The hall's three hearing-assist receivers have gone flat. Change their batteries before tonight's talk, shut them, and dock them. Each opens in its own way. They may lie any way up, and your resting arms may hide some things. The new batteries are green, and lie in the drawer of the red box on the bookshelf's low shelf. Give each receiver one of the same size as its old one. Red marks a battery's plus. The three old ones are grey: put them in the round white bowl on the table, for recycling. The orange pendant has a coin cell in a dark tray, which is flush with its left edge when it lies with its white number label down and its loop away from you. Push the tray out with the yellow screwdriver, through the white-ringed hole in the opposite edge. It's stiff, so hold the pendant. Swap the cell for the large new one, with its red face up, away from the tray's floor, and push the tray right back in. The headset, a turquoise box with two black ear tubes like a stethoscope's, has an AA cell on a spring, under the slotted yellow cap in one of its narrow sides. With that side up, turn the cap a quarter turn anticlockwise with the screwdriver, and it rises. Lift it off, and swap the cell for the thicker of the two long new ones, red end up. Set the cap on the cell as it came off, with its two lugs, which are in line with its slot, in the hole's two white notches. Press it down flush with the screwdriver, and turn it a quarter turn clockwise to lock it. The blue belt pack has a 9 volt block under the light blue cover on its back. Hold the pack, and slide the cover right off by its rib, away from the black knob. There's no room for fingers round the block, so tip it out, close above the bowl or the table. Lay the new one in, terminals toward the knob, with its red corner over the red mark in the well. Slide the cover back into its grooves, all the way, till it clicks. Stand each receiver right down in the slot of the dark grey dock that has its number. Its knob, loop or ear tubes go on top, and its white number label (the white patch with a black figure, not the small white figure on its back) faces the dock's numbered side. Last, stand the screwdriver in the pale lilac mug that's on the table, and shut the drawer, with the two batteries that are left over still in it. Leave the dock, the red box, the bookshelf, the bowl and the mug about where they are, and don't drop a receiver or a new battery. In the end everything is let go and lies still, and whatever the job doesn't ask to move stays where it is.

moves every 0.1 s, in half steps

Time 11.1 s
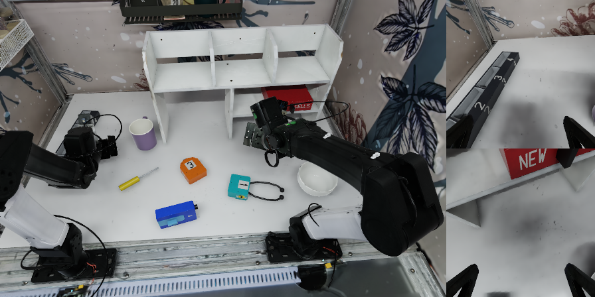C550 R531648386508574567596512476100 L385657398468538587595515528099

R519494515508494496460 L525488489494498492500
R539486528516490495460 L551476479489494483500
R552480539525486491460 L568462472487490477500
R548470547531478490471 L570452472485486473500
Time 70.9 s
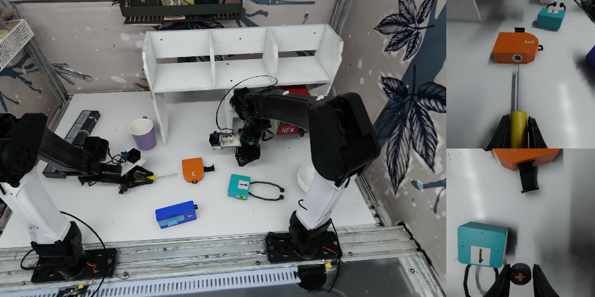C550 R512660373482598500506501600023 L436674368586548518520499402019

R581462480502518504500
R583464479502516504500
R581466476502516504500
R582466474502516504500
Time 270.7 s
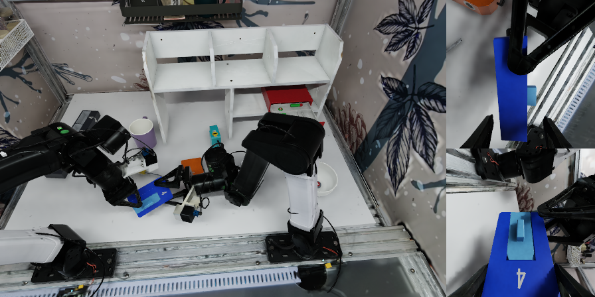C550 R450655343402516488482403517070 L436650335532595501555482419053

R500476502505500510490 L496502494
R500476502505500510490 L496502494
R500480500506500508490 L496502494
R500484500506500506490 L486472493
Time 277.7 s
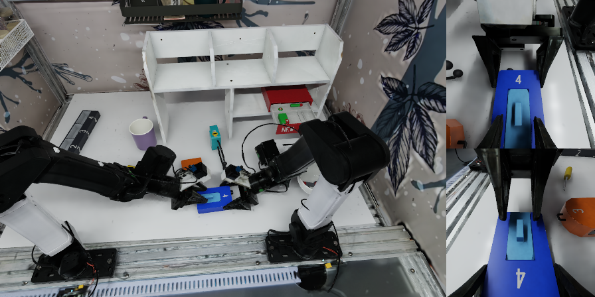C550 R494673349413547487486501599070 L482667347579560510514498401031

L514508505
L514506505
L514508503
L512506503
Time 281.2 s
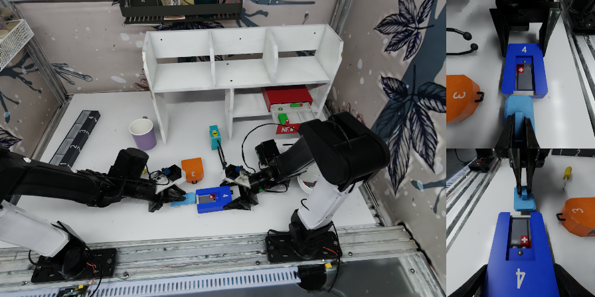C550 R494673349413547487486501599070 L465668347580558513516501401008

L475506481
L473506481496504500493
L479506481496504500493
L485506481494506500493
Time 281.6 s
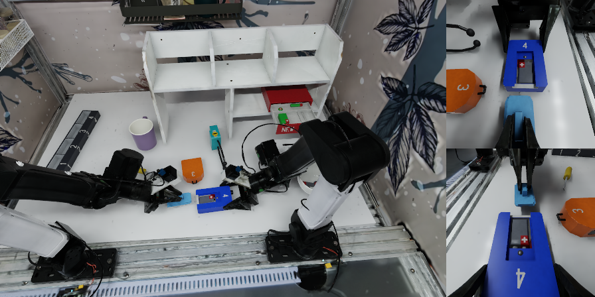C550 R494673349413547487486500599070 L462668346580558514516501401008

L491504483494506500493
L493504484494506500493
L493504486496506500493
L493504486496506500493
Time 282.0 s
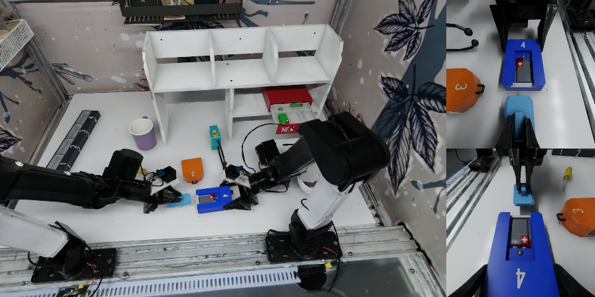C550 R494673349413547487486500599070 L462668346580558513515500401008

L495504488
L497504490
L498502494
hold
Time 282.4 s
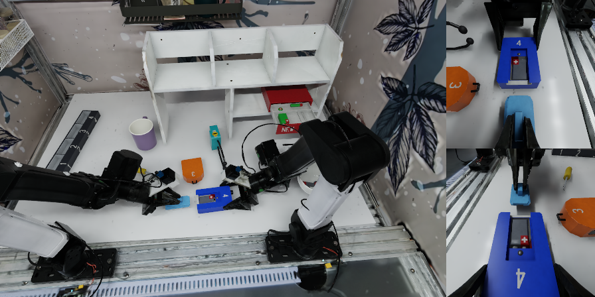C550 R494673349413547487486500599070 L462668344581558510513499401008

hold
hold
hold
R504474500 L480498499
R508448500500500496490 L460494496
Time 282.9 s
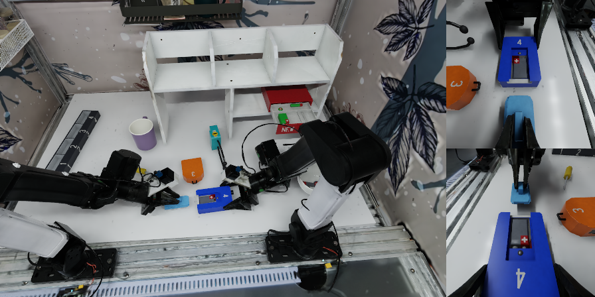C550 R495673348414549487486501599070 L460668345581558511514499401008

R530432506501504486490 L444492491
R545420516507504482490 L443494485
R531432518508502492490 L463504480496506504493
R533430514508498492490 L481510477494506504493
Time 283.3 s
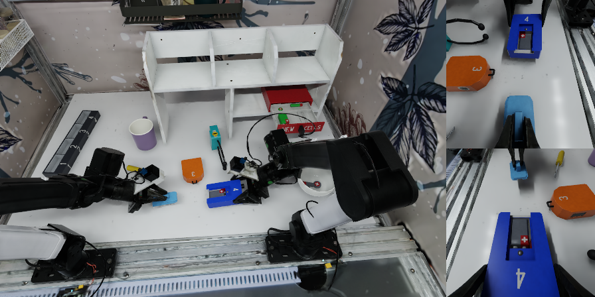C550 R503667350421561493493503600070 L452665346581557515517502402008

R542430508509498488490 L495512478492508504493
R529432514512496495490 L499508486494506502493
R533422522518498493490 L501504490
R539422518517498489490 L502502494
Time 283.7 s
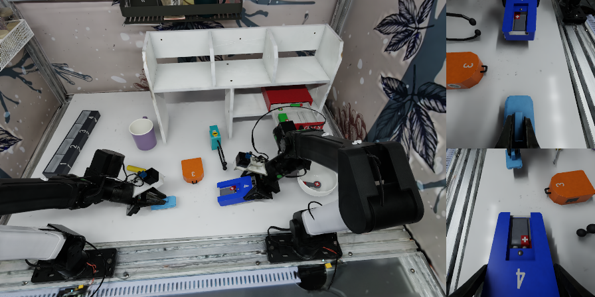C550 R511662350429571493495505600070 L451667343581558511514500401008

R527430518514498495490
R533426522516500493490
R539424520517498489490
R529430520516498495490
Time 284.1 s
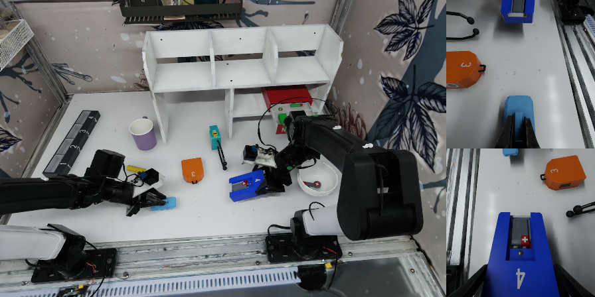C550 R519656351439579495498505600070 L451667343581558510514499401008

R535426524521500491490
R541426520519500487490 L502498504
R529432520517500491490 L502498504
R535428526519500489490 L502496504
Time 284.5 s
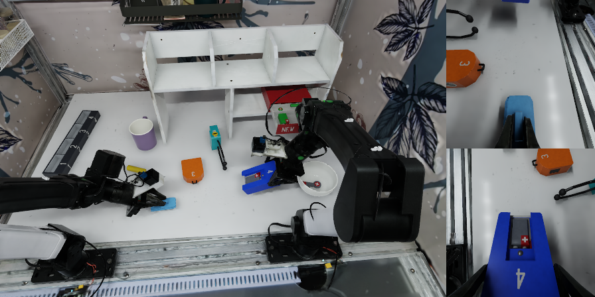C550 R528648353451587500501501600070 L451667343580559510514498401008

R541428522519500485490 L502494504
R531436522517500491490 L502494504
R539434524519500487490 L502494504
R545434522517502483490 L502496504
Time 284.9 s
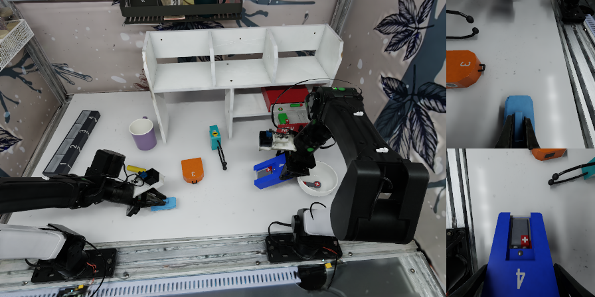C550 R536642354462592503504498600070 L451667343580559510514498401008

R533442522517500489490 L500496502
R543446524519502483490
R551452521517502479490
R571454524522506471490
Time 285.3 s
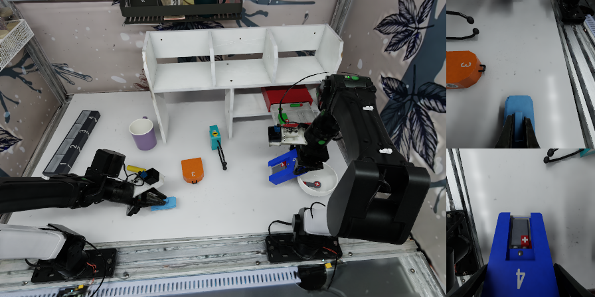C550 R544637355473596505506496600070 L451667343580559510514498401008

R581458528524506465490
R587470525524506461490
R583472525526504461490
R563472527528502469490
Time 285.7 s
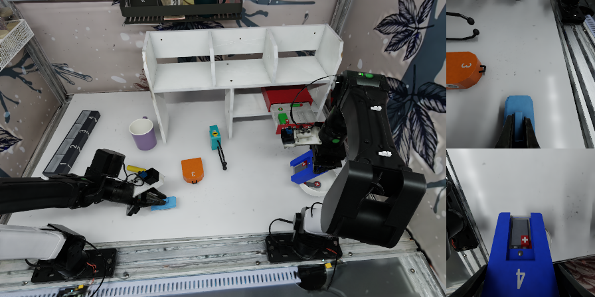C550 R559635354495600508512493599070 L451667343581558510514499401008

R554472533527500473490
R548476535527498475490
R548478537527500477490
R542480536527498479490
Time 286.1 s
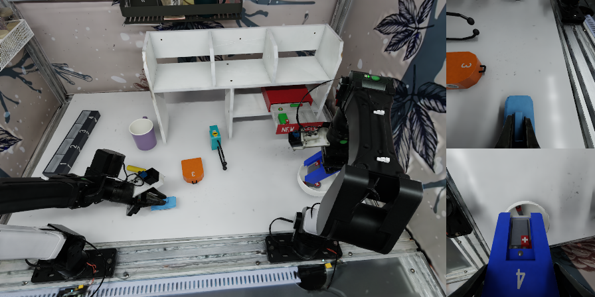C550 R566635354506599510513489599070 L451667343581558510514499401008

R534480536525498483490
R528480536525498485490
R526478535525498487490
R524478535525498487490
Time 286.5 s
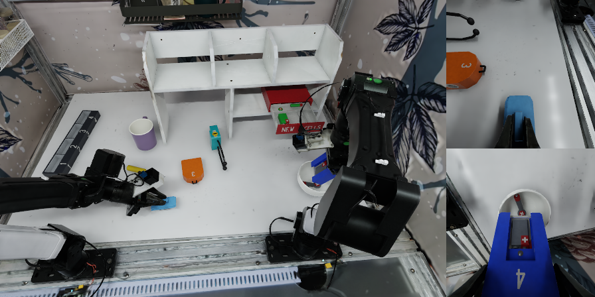C550 R571635354513598511513487598070 L451667343581558510514499401008

R524478535525498487490
R522478535525496489490
R518478537525496491490
R512476537524496493490
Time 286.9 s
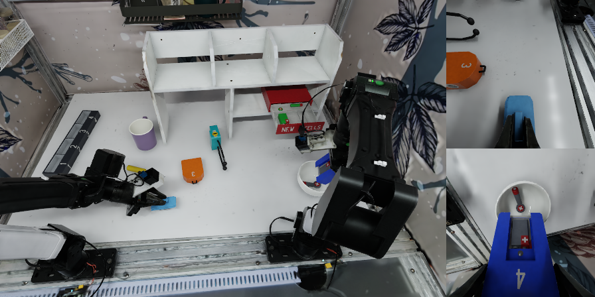C550 R573635354517598512513486598070 L451667343581558510514499401008

R508476536524496495490
R506476536524496495490
R504478536522496497490
R504478536522496497490
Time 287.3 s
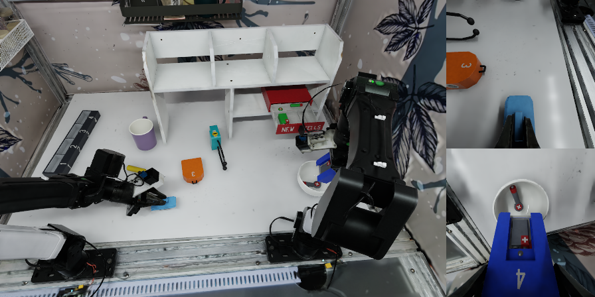C550 R573635355518597514513484598070 L451667343581558510514499401008

R504480532520496497490
R503482526516496497490
R501486520512498499490
R499490514508498500490
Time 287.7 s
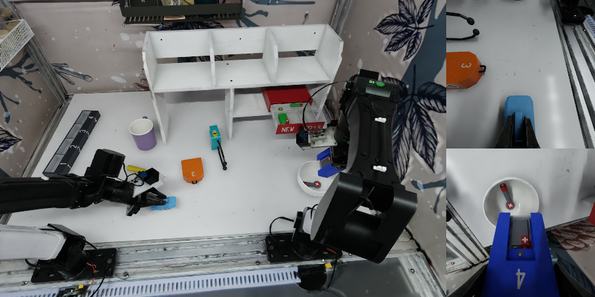C550 R574634357519596520511478597070 L451667343581558510514499401008

R499492510
R500492506
R500494504
hold
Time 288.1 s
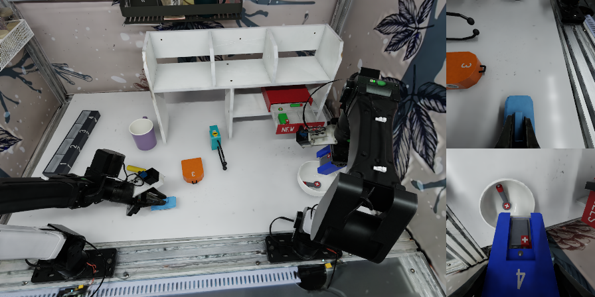C550 R574632358519596522511476596070 L451667343581558510514499401008

hold
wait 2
R502504502501496484490
R506508504502492468490
R508512502502490456490
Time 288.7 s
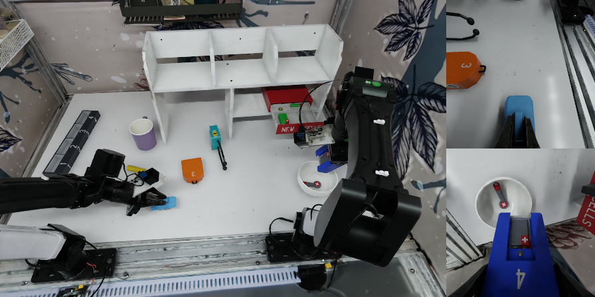C550 R573632360524594525504473596070 L451667343581558510514499401008

R512516497503494452490
R516518495501496452490
R514518499503498452490
R512516499505498454490
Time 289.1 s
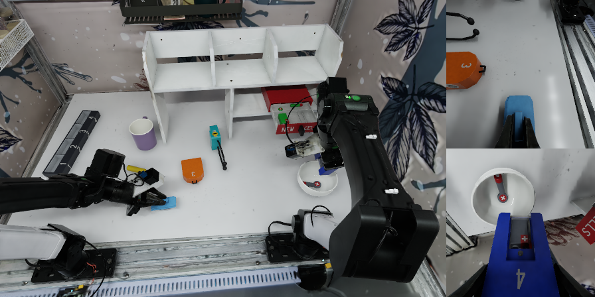C550 R571635360540587529489473596070 L451667343581558510514499401008

R510516497504498456490
R512512495506498456490
R512510495508498456490
R514508495508498456490
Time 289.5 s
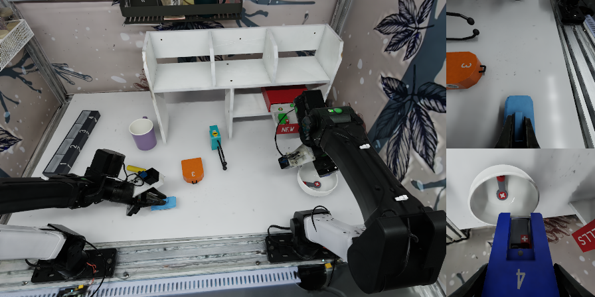C550 R569637359549581533478474594070 L451667343581558510514499401008

R514504493510500458490
R514502493510500458490
R514502493512500459490
R515502491512500459490
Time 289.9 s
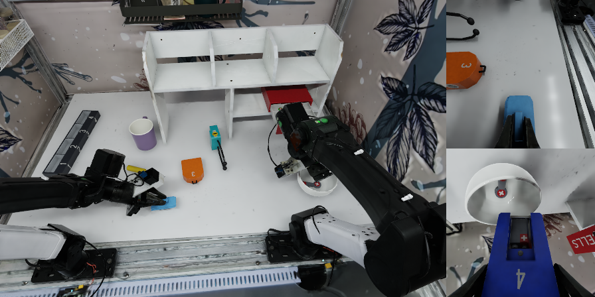C550 R567639359557572539468475592070 L451667343581558510514499401008

R517500491512500459490
R517496491512500459490
R519496489512502457490
R517498487510500457490
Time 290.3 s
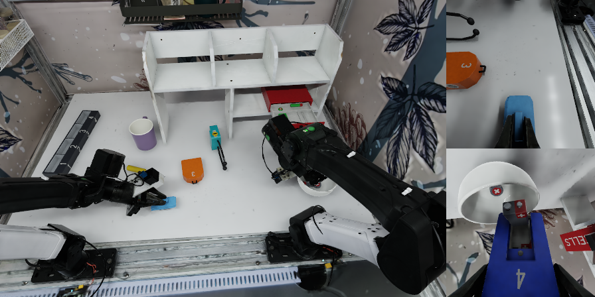C550 R564641360564562546461474588070 L451667343581558510514499401008

R517500485510500457490
R519498485510500462490
R521496485508502466490
R521494487508502468490
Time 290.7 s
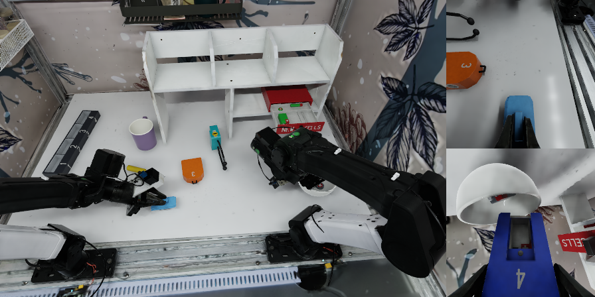C550 R563642359568555549458475587070 L451667343581558510514499401008

R519494487508500468490
R521496487504500472490
R523494487503500476490
R525490489501500476490
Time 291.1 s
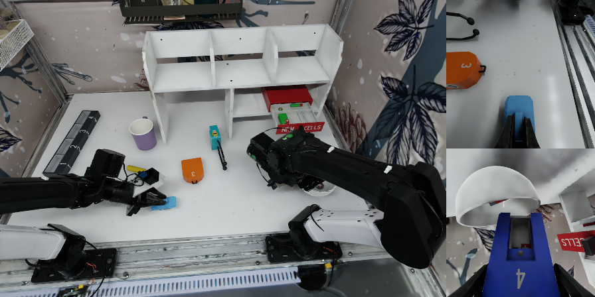C550 R562643359569552550458474587070 L451667343581558510514499401008

R523490489499498476490
R523490489499498476490
R523490489499498476490
R523490489499498476490
